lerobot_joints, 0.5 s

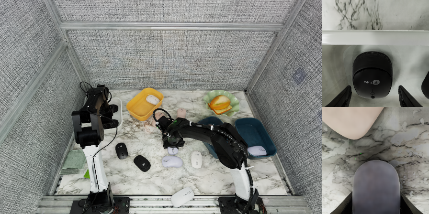R joints 48 123 89 -49 6 40, 300 0 14, 16 1 -99, 13 -99 1, 58. L joints 9 133 112 -68 0 -92, 443 372 43, 0 -1 -100, 98 18 0, 69. Camera -130 69 881, 63 -1 -77, 0 -100 1
{"right_j1.pos": 48.0, "right_j2.pos": 123.1, "right_j3.pos": 88.9, "right_j4.pos": -49.2, "right_j5.pos": 6.0, "right_j6.pos": 39.7, "right_grip.pos": 63, "left_j1.pos": 8.9, "left_j2.pos": 132.7, "left_j3.pos": 111.5, "left_j4.pos": -68.4, "left_j5.pos": 0.2, "left_j6.pos": -91.6, "left_grip.pos": 74}

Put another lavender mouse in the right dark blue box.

{"right_j1.pos": 47.8, "right_j2.pos": 118.9, "right_j3.pos": 100.7, "right_j4.pos": -64.9, "right_j5.pos": 6.3, "right_j6.pos": 39.4, "right_grip.pos": 42, "left_j1.pos": 9.0, "left_j2.pos": 133.1, "left_j3.pos": 125.9, "left_j4.pos": -82.9, "left_j5.pos": 0.2, "left_j6.pos": -91.5, "left_grip.pos": 86}
